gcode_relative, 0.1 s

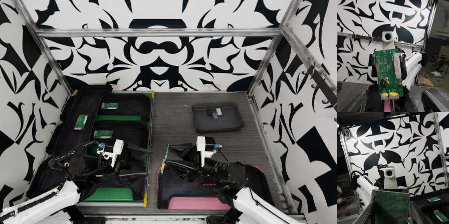R 144 -53 377, 15 91 39, 98 -7 -21, 47. L 133 20 344, -5 -96 27, -98 10 18, 72. Camera -104 -43 911, 61 -1 -79, -1 -100 1

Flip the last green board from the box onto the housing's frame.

T1 G91 G1 X-0.7 Y0.2 Z0.9 A0.1 B0.0 C0.1 S36.6
T2 G91 G1 X-0.9 Y-0.8 Z0.1 A0.0 B0.0 C-0.2 S71.6
